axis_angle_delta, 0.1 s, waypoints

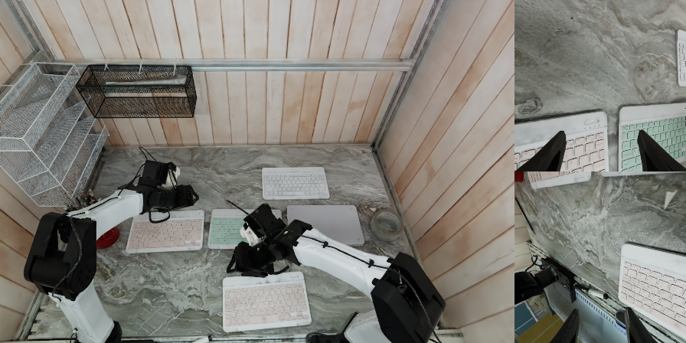R 176 -14 126, -8 63 -78, 3 -78 -63, 41. L 431 159 88, 47 -36 -81, -2 -91 40, 69. Camera -119 -60 908, 63 -2 -78, -2 -100 0

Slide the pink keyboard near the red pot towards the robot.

right position: 2.0 2.4 -1.4; rotation: 0.25 -0.23 -0.94 4.5; gripper: 4.2
left position: 1.9 6.6 -4.0; rotation: 0.86 0.51 0.00 24.8; gripper: 7.0
